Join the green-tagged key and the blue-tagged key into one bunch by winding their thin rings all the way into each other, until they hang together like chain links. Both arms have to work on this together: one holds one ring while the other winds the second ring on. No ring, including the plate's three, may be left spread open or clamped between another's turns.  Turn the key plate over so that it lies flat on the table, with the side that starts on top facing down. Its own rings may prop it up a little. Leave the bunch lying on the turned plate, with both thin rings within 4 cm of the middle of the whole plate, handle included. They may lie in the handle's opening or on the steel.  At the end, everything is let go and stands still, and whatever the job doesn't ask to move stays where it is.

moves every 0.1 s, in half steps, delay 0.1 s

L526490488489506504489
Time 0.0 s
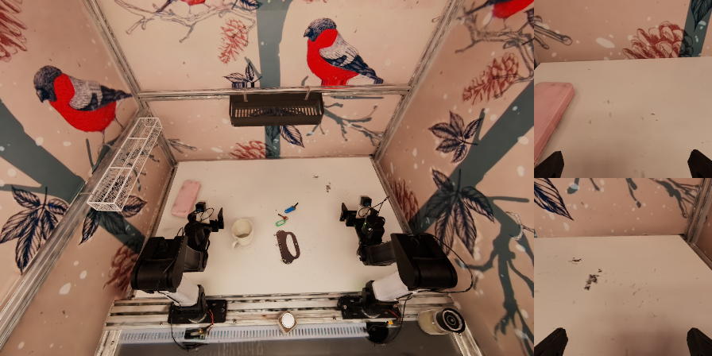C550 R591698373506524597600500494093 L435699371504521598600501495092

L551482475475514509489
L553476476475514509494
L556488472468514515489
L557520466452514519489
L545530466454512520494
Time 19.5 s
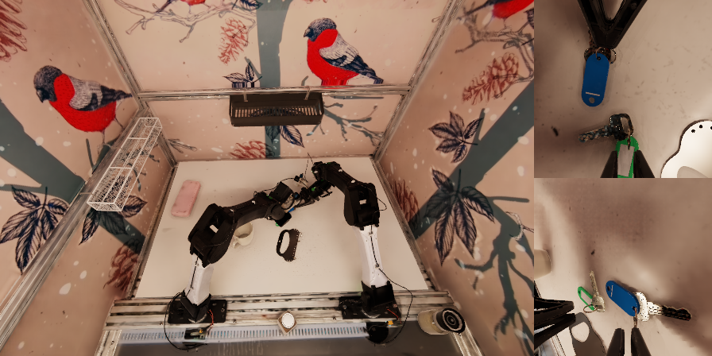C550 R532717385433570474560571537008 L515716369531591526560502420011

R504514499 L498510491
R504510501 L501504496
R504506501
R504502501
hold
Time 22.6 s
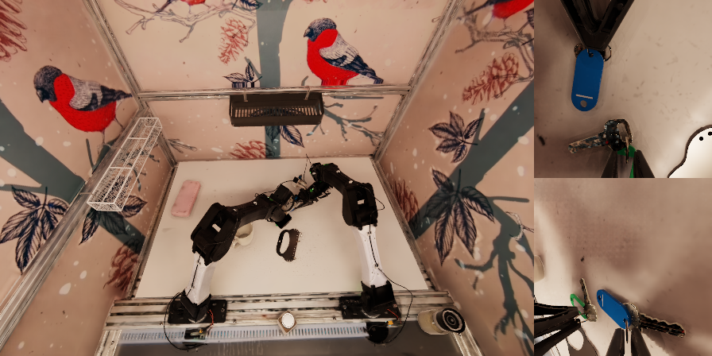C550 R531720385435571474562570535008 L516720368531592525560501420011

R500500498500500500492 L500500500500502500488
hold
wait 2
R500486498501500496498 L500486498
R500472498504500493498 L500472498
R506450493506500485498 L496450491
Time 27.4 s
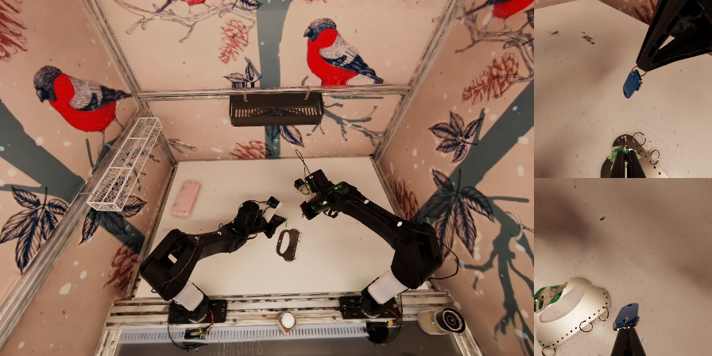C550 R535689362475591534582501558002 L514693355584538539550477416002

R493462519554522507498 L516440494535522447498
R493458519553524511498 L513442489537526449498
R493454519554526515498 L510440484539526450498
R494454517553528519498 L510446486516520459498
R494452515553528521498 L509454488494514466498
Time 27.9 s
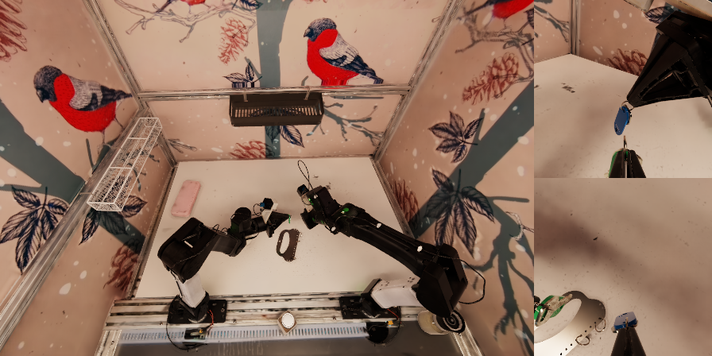C550 R535685357477578558586488550002 L517686354594506532533480408002

R492448515552528525498 L511464490473510473498
R492446515551530527498 L513482497462508479498
R495444513548530530498 L518492500455506481498
R495442511547530534498 L520494503453506483498
R498448516536526529498 L522500503449506482498
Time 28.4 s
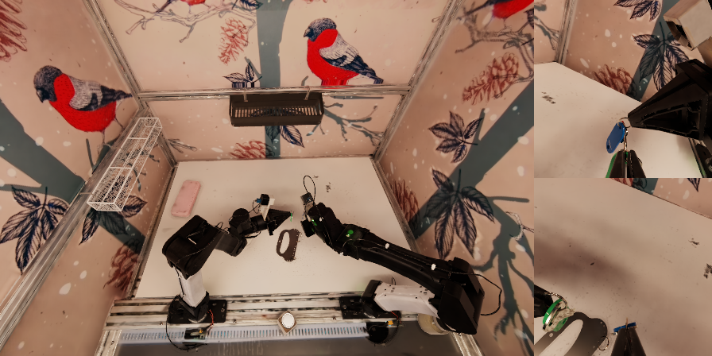C550 R534681353476558578591486538002 L518680353596496529525461412002

R499456520525522523498 L521502505448504484498
R500464525519516517498 L521506507446504485498
R499476520514512511498 L521506507446502485498
R498482516510510509498 L520510511446502485498
R499486514508510508498 L520512511444502487498
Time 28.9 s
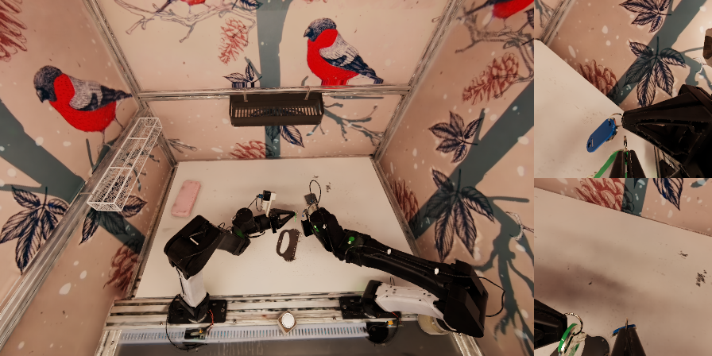C550 R534677354478548585595490531002 L522678353596494527516434426002

R497490512507508506498 L520514511444502487498
R496494507505504505498 L520512511444502487498
R497500503 L522514509444502487498
L522516511443502489498
R498504500 L516516510457502492498
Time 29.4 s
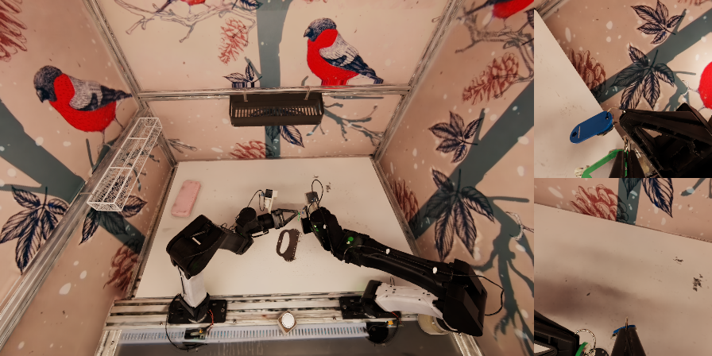C550 R534675355479544587596492527002 L525677353596493527508414450002

R498504500 L510516511472500495498
R498504500 L506518510484500498498
L506518508490500500498
L506518508494500501498
L506516508
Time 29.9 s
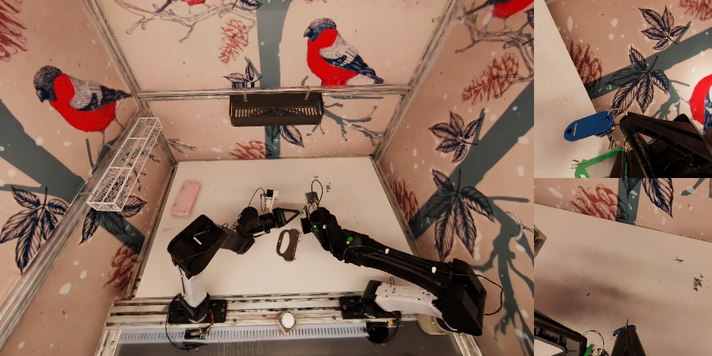C550 R534675356479544587596492526002 L526678353596494527505407463002

L505510505
L503502503
hold
hold
hold
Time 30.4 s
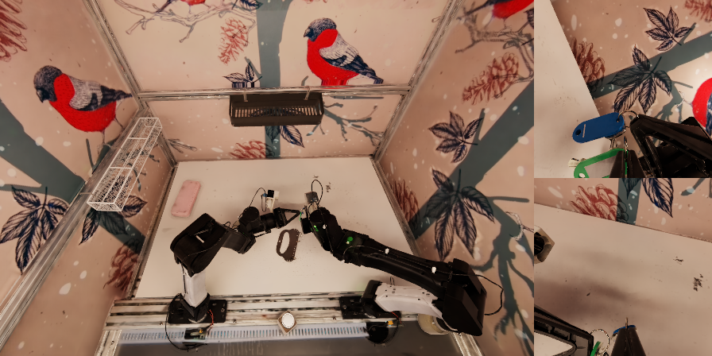C550 R534675356479544587596492526002 L527680354596495528505407464002

hold
hold
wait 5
L503500503503500503498
L507498504507498504498
L509498504507500504498
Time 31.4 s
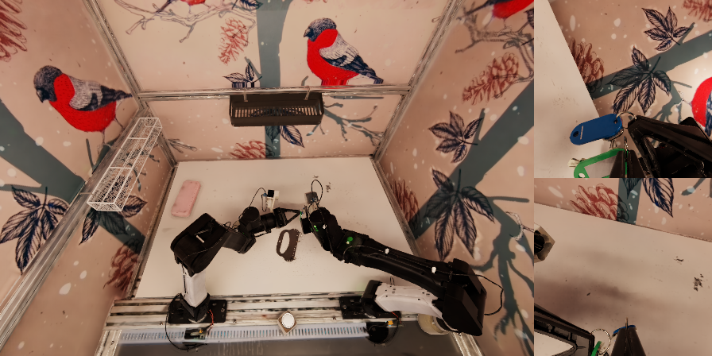C550 R534675356479544587596492527002 L527679354596494528505407463002

L509504504
L507508504
L505512503
L504512501
L504512501
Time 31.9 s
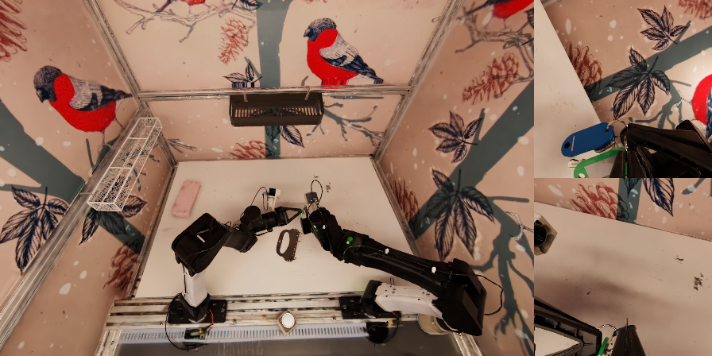C550 R534675355479544587596492527002 L528678355596493527505409460002

L504510501
L504510501
L504510501
L502508500
L500506498
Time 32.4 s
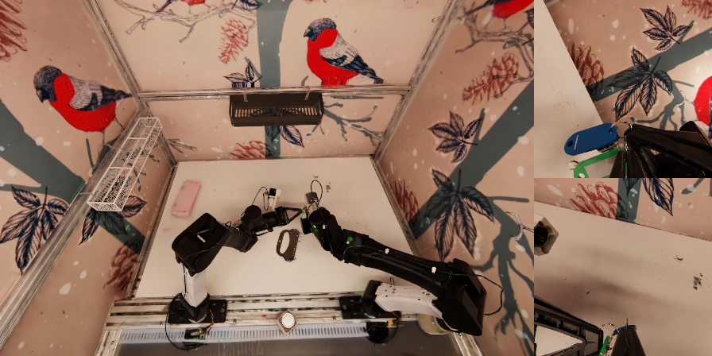C550 R534675355480545587596492527002 L529679355596495528506408460002

hold
hold
hold
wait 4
L502496500489500495498
L504496501475500492498
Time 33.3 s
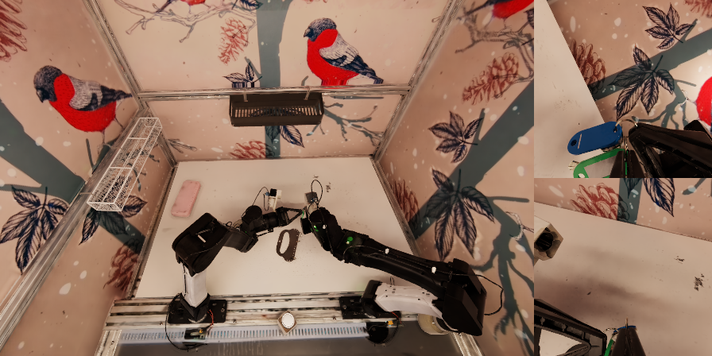C550 R534675355479544587596492527002 L529679355596495528507408461002

L506496499477500493498
L508496500483500494498
L508496500491500496498
L508496502497500497498
L505498503512498503498
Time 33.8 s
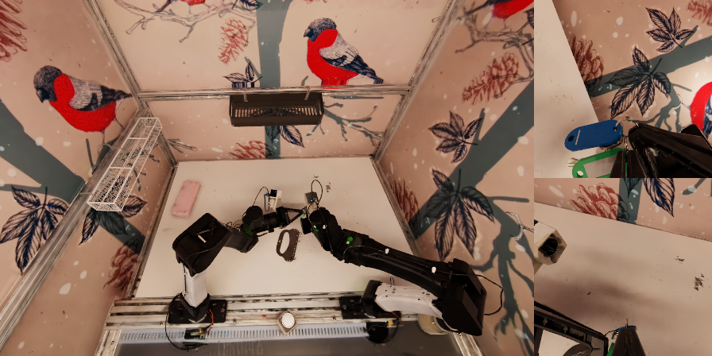C550 R534675355479544587596492527002 L529680355596495527504405469002

L505498503525498506498
L505498505539496509498
L503500507547496511498
L502500509553496512498
L502502511554496513498
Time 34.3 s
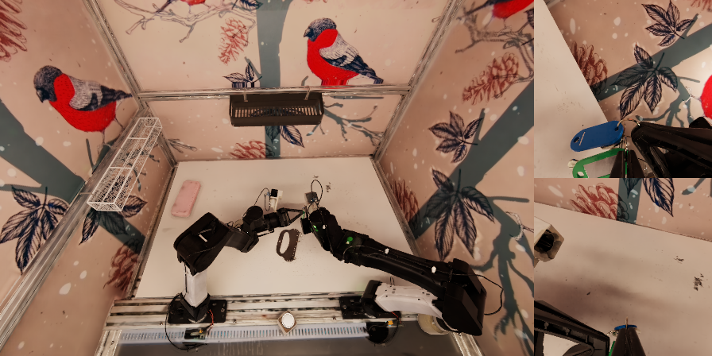C550 R534675355479544587596492527002 L530680355596496527509412454002

L502502511556496515498
L500502510556496515498
L499502512558496516498
L496500516558496516498
L496500518558494516498
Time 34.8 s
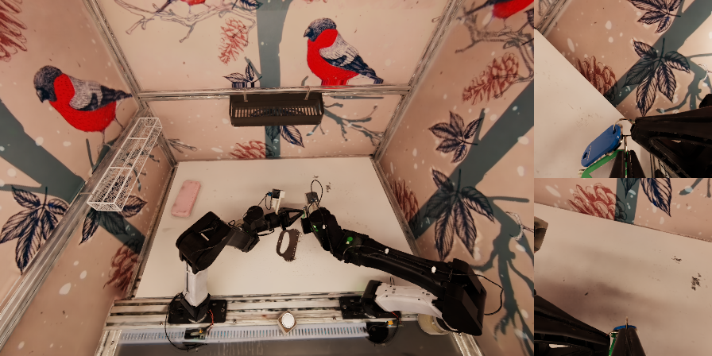C550 R535675356480544588596492526002 L530680356596495527516433428002

L494500517558494516498
L494500517558492516498
L493500519556492515498
L493498519556492515498
L493498519556492515499
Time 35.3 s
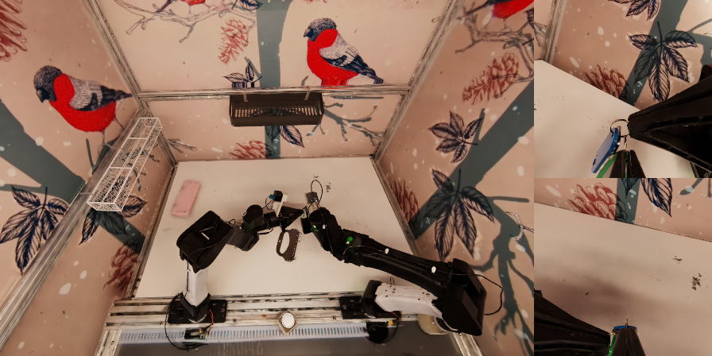C550 R534675356480544587596492526002 L530680356597495525522462410002

L494496517556492515499
L494496517556490515499
L494496517540492512499
L494496517525492506499
L494496515512494503499
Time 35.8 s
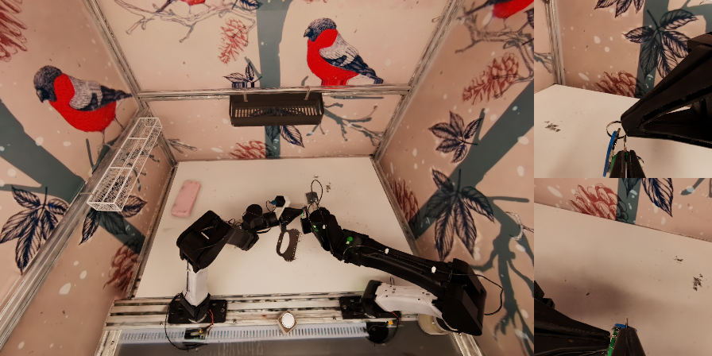C550 R534675356480544587596492526002 L530680356597495525525493403002

L494496515506494501499
L494496515
L494496515
L496496516
L496496516
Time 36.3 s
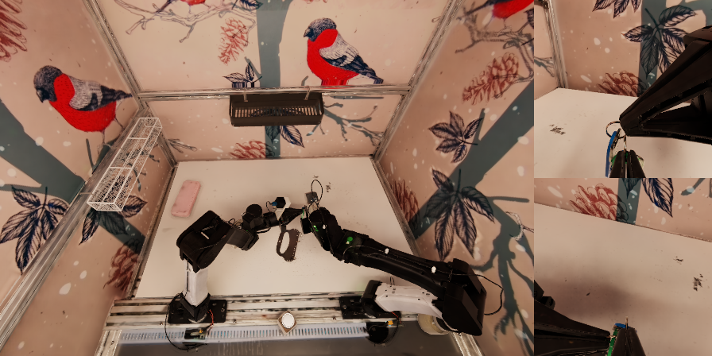C550 R534675356480544587596492526002 L530680356597495525525498403002

L497498514
L495498513
L495498511
L499500504
L503500497
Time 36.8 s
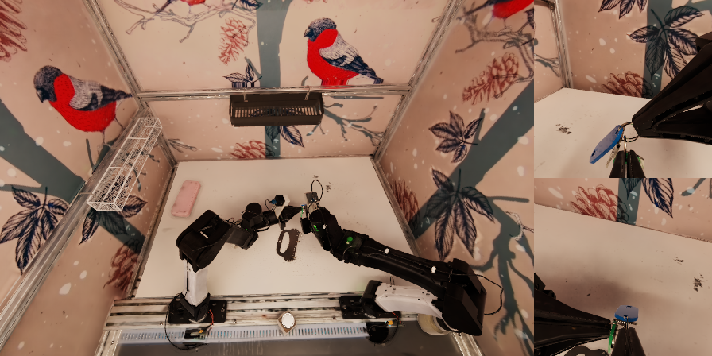C550 R534675356479544588596493527002 L529679359596495528528498404002

L503500495
L503500495
L503500495
L503502495
L503502495
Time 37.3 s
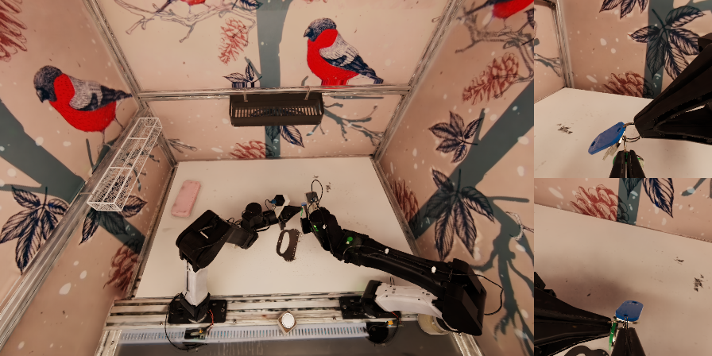C550 R534675356479544587596493527002 L529679359596495528528498404002

L501500494
L501500496
hold
hold
hold
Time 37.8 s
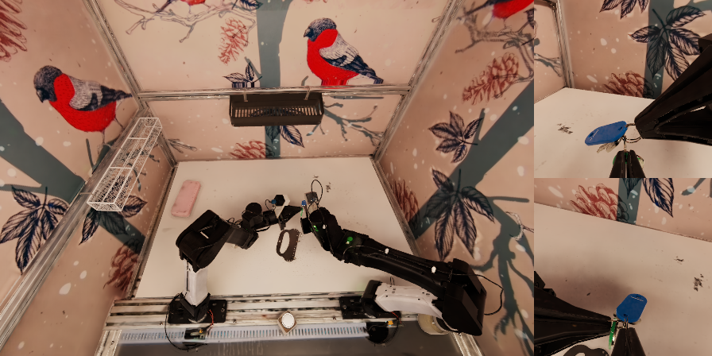C550 R534675356479544587596492527002 L529679359596495528528497404002

hold
R502500500495500497499 L500500498514500503499
R502500500491502496499 L500500498529500509499
R502500500487502495499 L500500500542498512499
R500500502484502496499 L500500500548498514499
R499502504484502498499 L500498502552498514499
R499502504484502500499 L500498502554498517499
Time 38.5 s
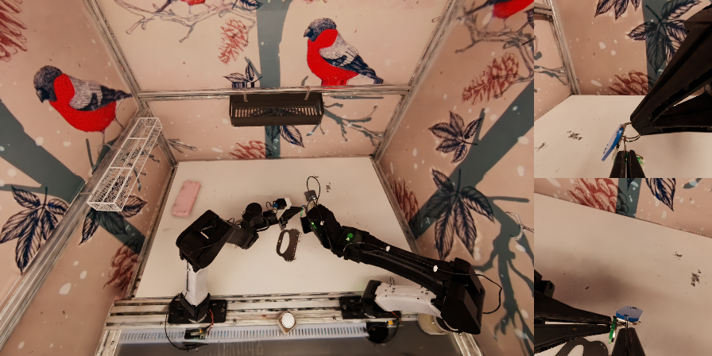C550 R534674355481550585596490527002 L529679358596494528528515405002

R499504504484502500499 L500498502556498517499
R499504504482504500499 L499498504556498517499
R499504504482504500499 L499498504556498517499
R499504504482504500499 L499496504554498517499
R500504502484502500499 L499496504554498517499
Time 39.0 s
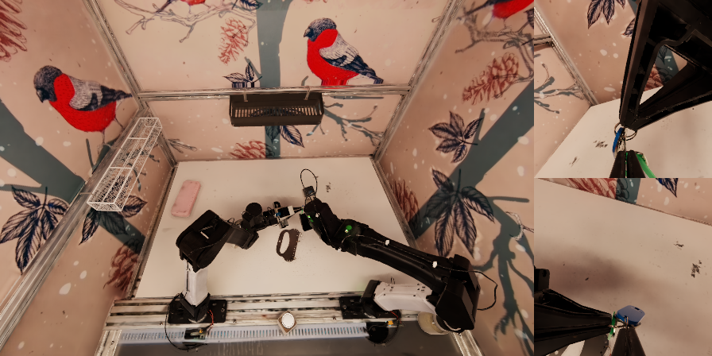C550 R534674356484559579596490527002 L529679358596494528528546415002

R500504502484502500499 L499496504554498517499
R499504504482502500499 L499494504556498517499
R499504504482504500499 L497494503556498517499
R497504503482504500499 L497494503554498517499
R498506501484504500499 L497494503554498517499
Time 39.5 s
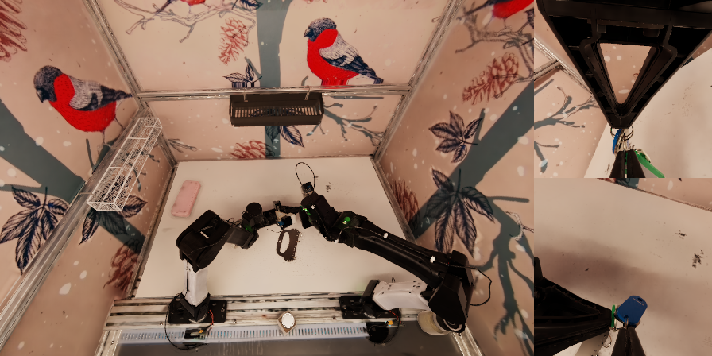C550 R534674356486567573596490528002 L529679358596494528524572435002

R499506504484504500499 L497492503554498517499
R499506504482504500499 L497492503554498517499
R499504504482504500499 L497490503554498517499
R497504503482502500499 L497490503556498517499
R500504502487502501499 L498490501540500514499
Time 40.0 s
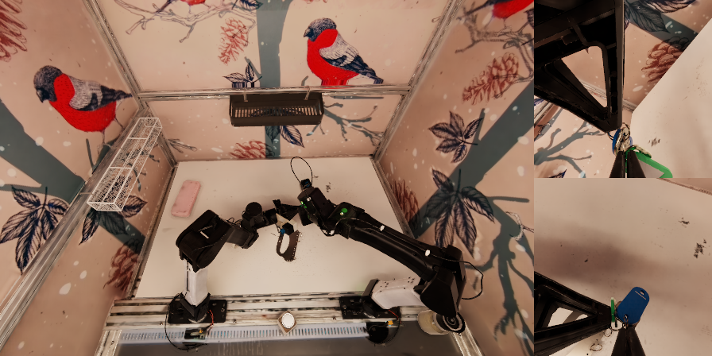C550 R534674356489574566596490527002 L529679358596494529517590461002

R500504502491502502499 L498492501525500508499
R500504502 L498492501513502505499
R499502504 L498492501507502504499
R497502505 L498490501
R497500505 L498490501
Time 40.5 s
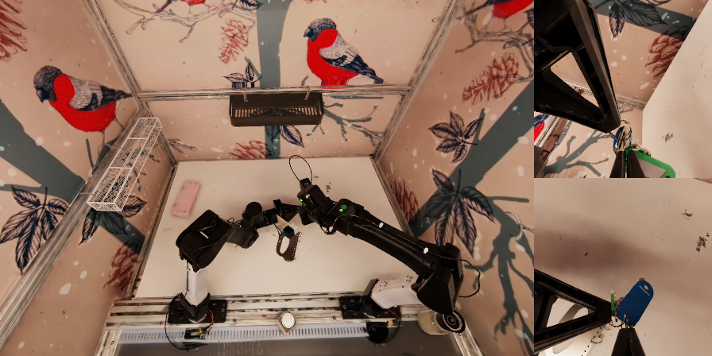C550 R534674356489577563596491528002 L529679358596494528514595473002

R497500505 L498490500
R497498503 L499490498
R497498503 L499492498
L500492498
L500492498
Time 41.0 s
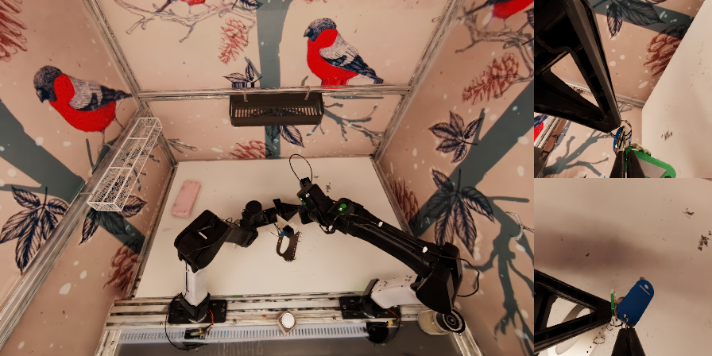C550 R534674356489577562596492527002 L529679359596496528512596473002

L500494498
L500494498
L500494498
L500494498
L500496498
L500496498
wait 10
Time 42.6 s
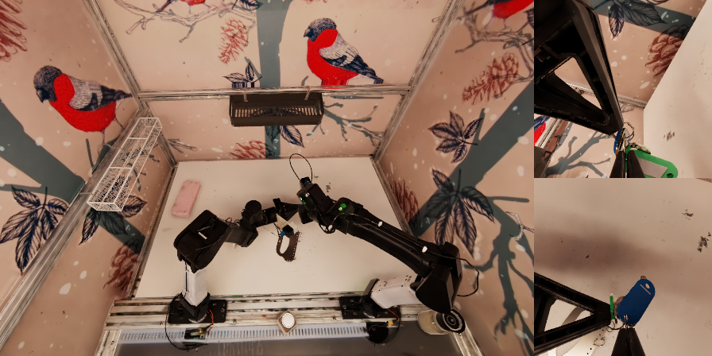C550 R534674357489577563596492527002 L529678359596495528513596474002

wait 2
R500502500493500496499 L500500500
R500502500485502494499 L500498502
R502502500479502493499
R503504497475502494499
R505506489478500497499
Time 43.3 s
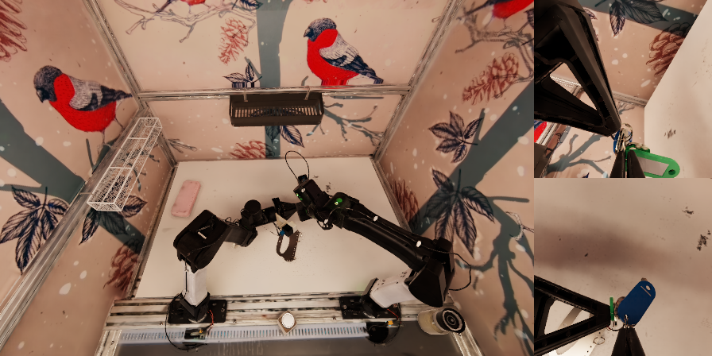C550 R533673358491580559596490527002 L528678360596495529513596474002

R505506487484500498499 L502498499
R506508485490500500499 L503498497
R507508487492500498499
R507508489492502498499
R506508491492502498499
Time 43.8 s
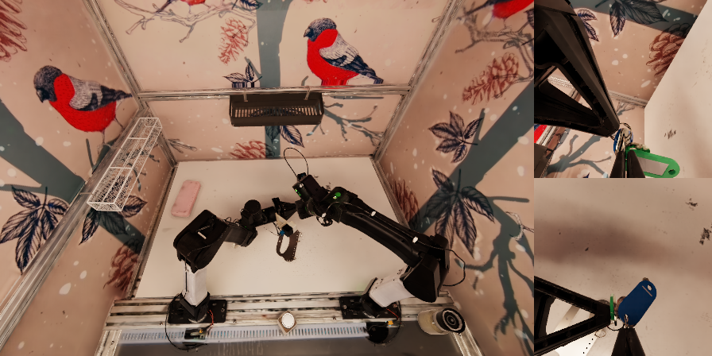C550 R533673358492583555596491527002 L528677359596495529513596474002

R506506493494500499499
R506506493
R503506495
R501504494
R501504496 L499498504
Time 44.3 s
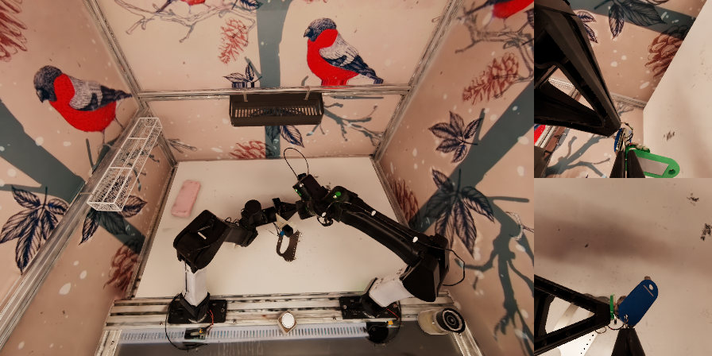C550 R533673357492585553596492527002 L528678359596495528513596474002

R502504499 L499498504
R502502499 L499498504
R502502499 L499498504
L499498504
hold
hold
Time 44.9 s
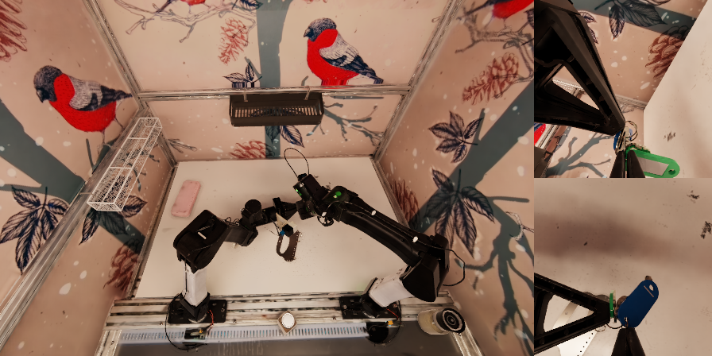C550 R534674357493585552596492527002 L529677359596495527513596474002

hold
hold
R500500500500500500515
R500502500500500500515
R500500500500500500511
R503500503 L500506500
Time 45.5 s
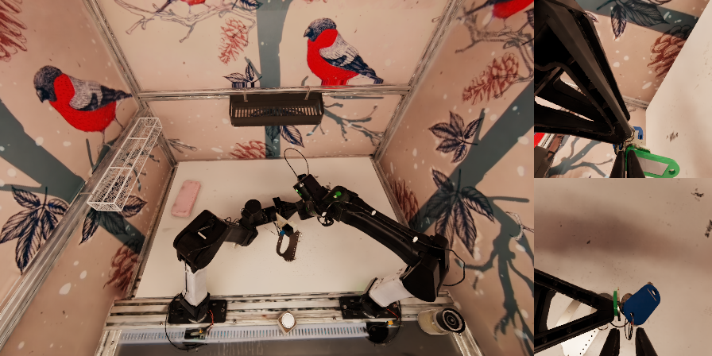C550 R533674357491586551596493528015 L529676359596494528514596475002

R503500503 L500510498
R505498503 L500510498
R504488499 L500510498
R506478493 L500508500
R506480491518502502500 L500510498482502498499
R504480493535500508500 L500512498465504494499
R502480492550498514500 L501512496451504488499
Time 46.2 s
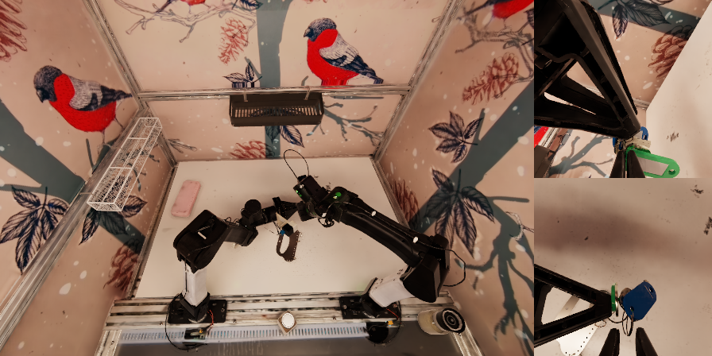C550 R534675355492585551596491528015 L529676359596493528515595473002

R497472503557498520500 L501514496446504487499
R490464516562500523500 L501516496442504486499
R486460523566500524500 L501518494440506486499
R485460521566500524500 L501518494438506485499
R485454521568500526500 L502520492438506485499
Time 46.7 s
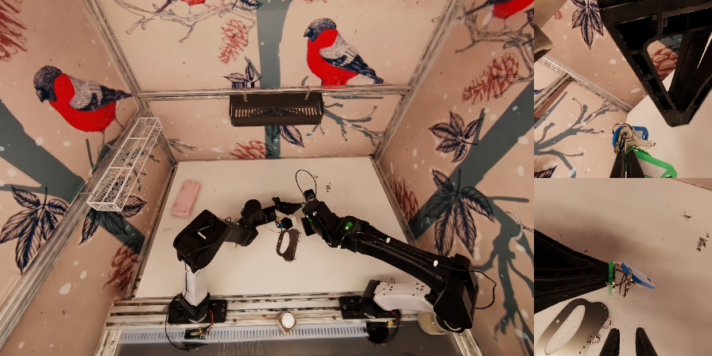C550 R536680351486568572595490529015 L528676360596493528522581446002

R485448521567500528500 L502520490438506485499
R487444522567500528500 L502522490438506485499
R487442520569500529500 L503522488438506485499
R486440515569498531500 L503522488438506485499
R487436513569498531500 L503522488438506485499
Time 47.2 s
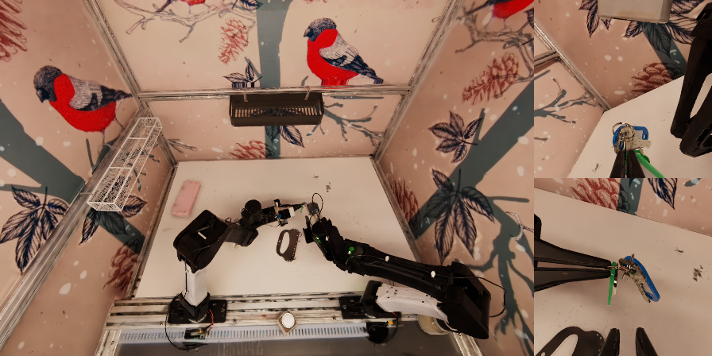C550 R537684351478541589595487529015 L529676359596494528527555421002

R487430513570498533500 L502522490438504485499
R487428511555500529500 L500522490455504489499
R490424506541500526500 L500520492471502493499
R493416504531500526500 L499518494484502498499
R496436501520500519500 L501520494490502500499
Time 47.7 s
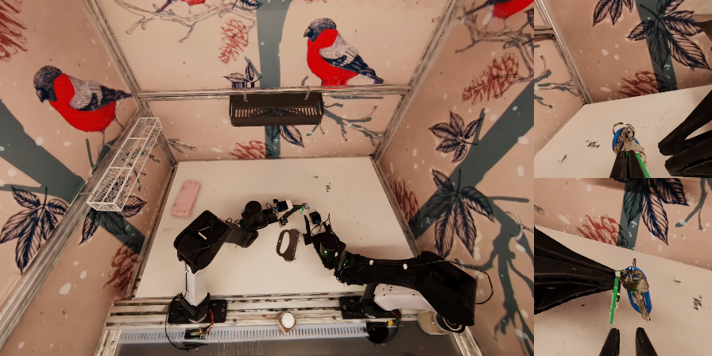C550 R536682352474515595595487528015 L529677359596494528529530409002

R496458499513500513500 L501520494494502501499
R498468500510500511500 L501520494
R498474500508500508500 L501520494
R498484500505500505500 L501518494
R499492498 L501514496
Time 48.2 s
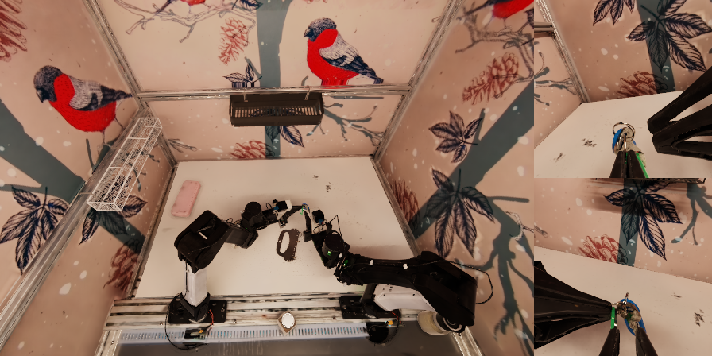C550 R535677352473507596596491527015 L529678359596494528529527408002

L500506498
hold
hold
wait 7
R499506506498500500496
R495506511
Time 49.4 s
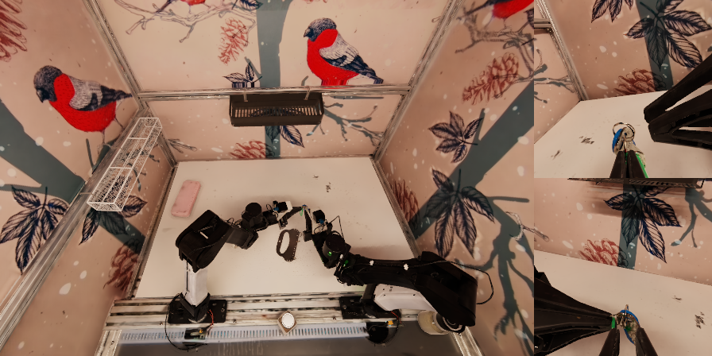C550 R535676352473505596596492527014 L529679358596494528528526408002

R494508515
R494506517
R493496519
R493486519503500505500
R491482519504498507500
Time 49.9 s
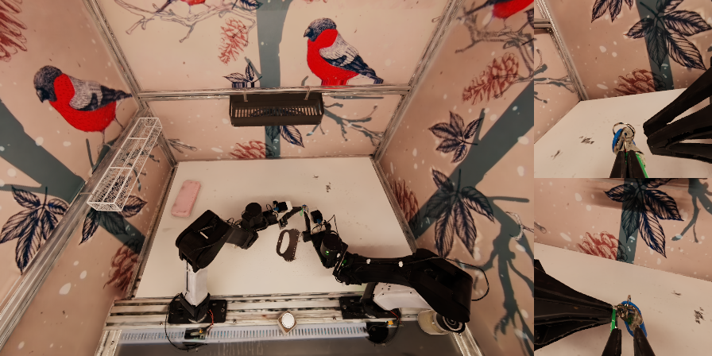C550 R535679353474508596596490527012 L529679358596494528528526408002

R490482514504498507500
R493486511503498505500
R494484509503498505500
R494484509503498505500
R494484509503498505500
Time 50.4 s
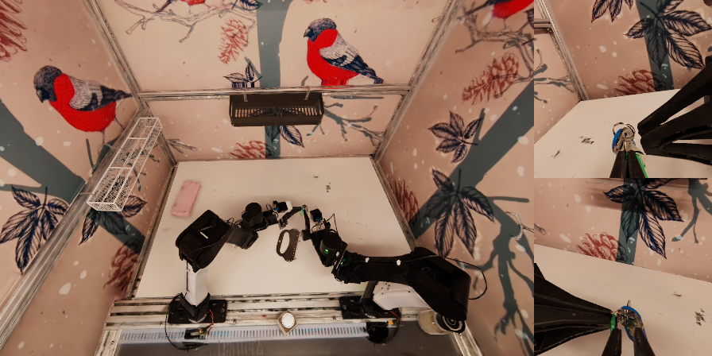C550 R534678354474508596596490527012 L529679358596494528528526408002

R494488507
R497494505
hold
hold
hold
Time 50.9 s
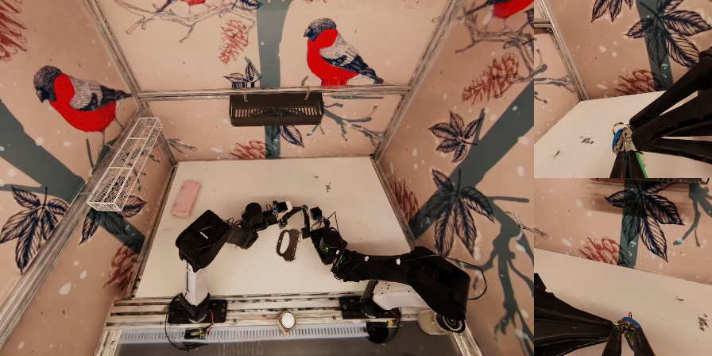C550 R534677355473506596596492527012 L529679358596494528528526408002

hold
hold
R503500503
R503500503
R502500500
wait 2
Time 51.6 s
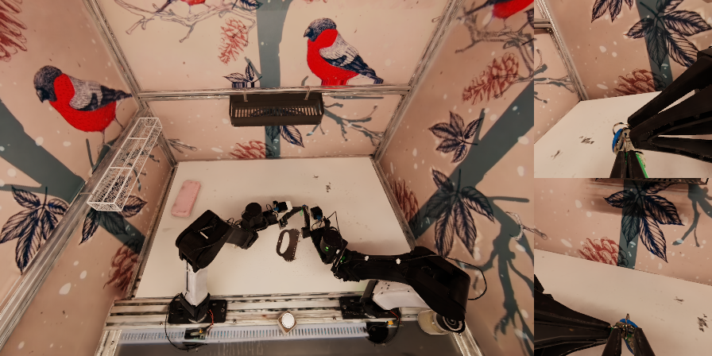C550 R534677356473506596596492527012 L529679358596494528528526408002

hold
R500500500500500500488
R500500500500500500488
hold
hold
hold
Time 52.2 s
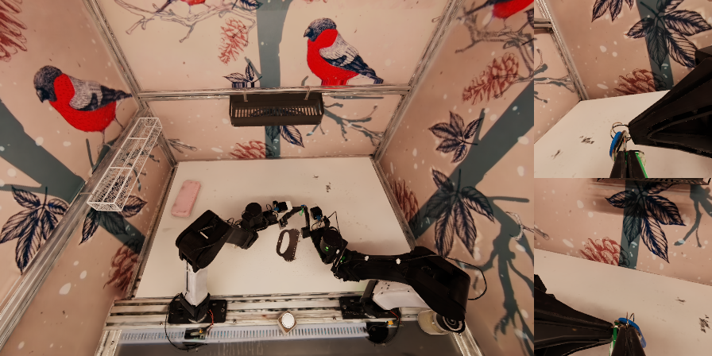C550 R534677355472506596596492528002 L529679358596494528529526408002

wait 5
R502498500486502497499 L500500502504500501499
R502498500475504494499 L499500504507498504499
R502498499463504489499 L501500506513498505499
R502504499458504488499 L501502504515500506499
R505510497454504487499 L499508504513500507499
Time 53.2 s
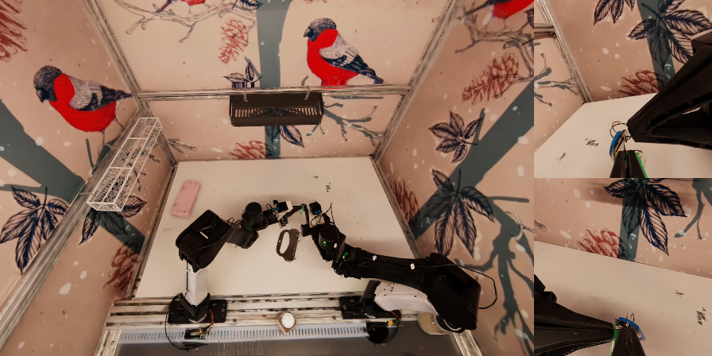C550 R533675356474517595596492527002 L529678359595493529530530410002

R503514495452502486499 L500512502513502507499
R504516491452502486499 L500514500512502509499
R504516491451502488499 L500514500512502509499
R504516491449502488499 L500514500512502509499
R504518491449502488499 L500514500510502509499
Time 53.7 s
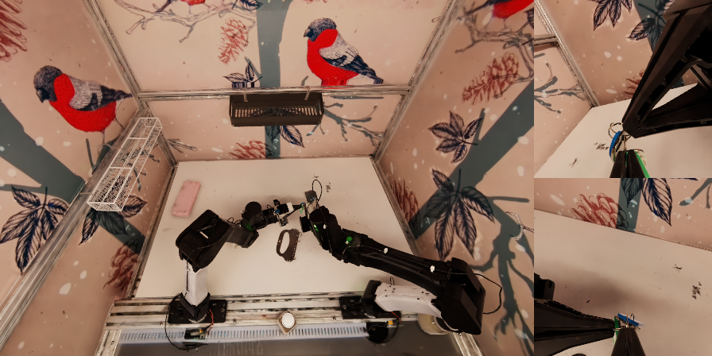C550 R533673357479543588596491527002 L529677360595492529530540413002

R504520491449502488499 L500514500510502509499
R507520489449502488499 L502514500510502509499
R507520487461502491499 L502514499506504508499
R508520485475500494499 L502514499503504507499
R506520483484500496499 L502514499501504506499
